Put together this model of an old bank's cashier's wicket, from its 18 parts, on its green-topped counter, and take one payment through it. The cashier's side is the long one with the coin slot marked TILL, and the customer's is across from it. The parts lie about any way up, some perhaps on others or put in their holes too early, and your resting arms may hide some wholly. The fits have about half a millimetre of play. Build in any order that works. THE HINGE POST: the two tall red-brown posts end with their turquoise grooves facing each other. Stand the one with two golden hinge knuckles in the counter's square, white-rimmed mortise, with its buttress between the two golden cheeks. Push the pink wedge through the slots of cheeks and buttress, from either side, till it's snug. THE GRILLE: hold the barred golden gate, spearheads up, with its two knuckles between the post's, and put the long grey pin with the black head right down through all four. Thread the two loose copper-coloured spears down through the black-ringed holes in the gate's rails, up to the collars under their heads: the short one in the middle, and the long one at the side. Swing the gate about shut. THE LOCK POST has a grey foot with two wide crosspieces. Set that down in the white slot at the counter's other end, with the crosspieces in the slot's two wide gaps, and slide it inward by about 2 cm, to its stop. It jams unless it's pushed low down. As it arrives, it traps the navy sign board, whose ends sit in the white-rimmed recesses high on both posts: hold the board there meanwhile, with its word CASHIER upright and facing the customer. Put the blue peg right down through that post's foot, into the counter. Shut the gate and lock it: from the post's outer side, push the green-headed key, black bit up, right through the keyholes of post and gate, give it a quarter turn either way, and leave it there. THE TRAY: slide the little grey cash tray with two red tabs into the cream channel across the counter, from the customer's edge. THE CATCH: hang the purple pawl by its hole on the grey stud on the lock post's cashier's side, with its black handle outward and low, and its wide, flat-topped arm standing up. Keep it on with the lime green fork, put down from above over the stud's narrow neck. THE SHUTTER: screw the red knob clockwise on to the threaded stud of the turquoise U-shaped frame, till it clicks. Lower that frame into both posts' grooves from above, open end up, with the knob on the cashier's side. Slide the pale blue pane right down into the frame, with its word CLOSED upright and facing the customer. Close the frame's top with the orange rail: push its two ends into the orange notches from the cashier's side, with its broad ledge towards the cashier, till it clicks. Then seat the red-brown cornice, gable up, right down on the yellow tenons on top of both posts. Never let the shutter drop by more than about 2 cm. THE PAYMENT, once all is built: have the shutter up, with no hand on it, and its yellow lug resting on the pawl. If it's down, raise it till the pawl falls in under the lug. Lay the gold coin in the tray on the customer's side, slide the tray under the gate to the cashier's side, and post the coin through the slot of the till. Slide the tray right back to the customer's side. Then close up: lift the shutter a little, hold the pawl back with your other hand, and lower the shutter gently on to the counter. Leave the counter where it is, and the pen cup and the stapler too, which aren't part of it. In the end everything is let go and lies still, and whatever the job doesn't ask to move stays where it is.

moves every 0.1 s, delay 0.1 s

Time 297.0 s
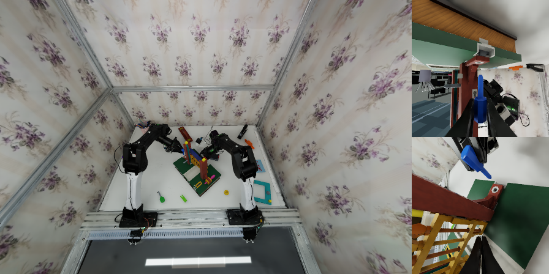C550 R485695366421556476520562576000 L462686377580555477529498596016

L510508495493499493490
L510506495493499493490
L510505495493500493490
L510503495493500493490
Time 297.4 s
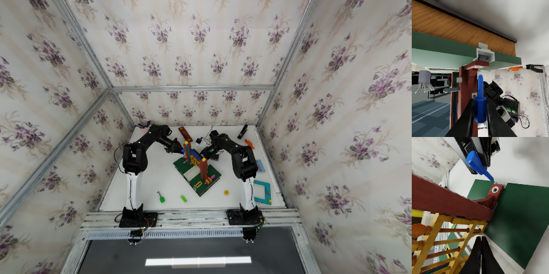C550 R485695366421556476520562576000 L462687377581555478529497596016

L510503494493500493490
L510502494493500493490
L508500495494500494490
L506500496495499495490
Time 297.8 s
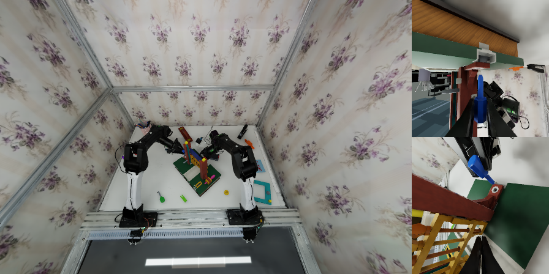C550 R485695366421556476520562576000 L464688377582551476529499596016

L503499497497499497490
L501499498
L500498500
L500498501
